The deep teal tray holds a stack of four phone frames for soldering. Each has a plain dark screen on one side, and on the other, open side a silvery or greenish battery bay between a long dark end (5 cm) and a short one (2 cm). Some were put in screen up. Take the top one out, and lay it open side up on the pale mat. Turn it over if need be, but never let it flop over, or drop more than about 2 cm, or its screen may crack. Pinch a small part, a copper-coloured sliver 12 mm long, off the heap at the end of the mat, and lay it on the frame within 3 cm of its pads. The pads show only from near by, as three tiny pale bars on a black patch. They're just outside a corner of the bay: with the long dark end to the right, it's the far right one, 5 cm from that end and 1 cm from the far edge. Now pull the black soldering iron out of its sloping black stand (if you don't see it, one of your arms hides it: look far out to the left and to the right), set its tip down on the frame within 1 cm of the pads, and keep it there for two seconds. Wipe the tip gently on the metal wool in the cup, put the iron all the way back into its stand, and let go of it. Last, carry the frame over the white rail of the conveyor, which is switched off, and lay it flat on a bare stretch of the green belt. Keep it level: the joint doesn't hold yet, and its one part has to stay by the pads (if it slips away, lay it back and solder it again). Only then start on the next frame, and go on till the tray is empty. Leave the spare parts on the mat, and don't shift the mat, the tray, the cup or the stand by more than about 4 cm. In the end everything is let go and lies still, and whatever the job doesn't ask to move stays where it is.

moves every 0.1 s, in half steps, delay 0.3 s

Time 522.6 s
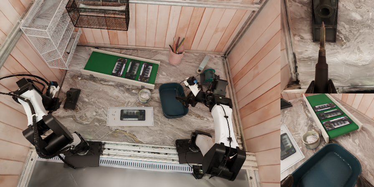C562 R554691356432550553564505577093 L384704342500598521600502491019

L508524529497496494490
L508524531
L507520523
L505518522
L506518519
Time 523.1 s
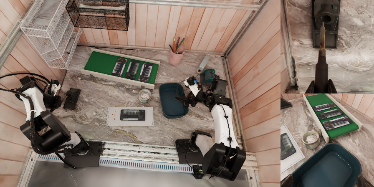C562 R554691356432550553564505577093 L384707346501598521600501492019

L507520521
L506518517
L506520517
L506520517498500496490
L506524519
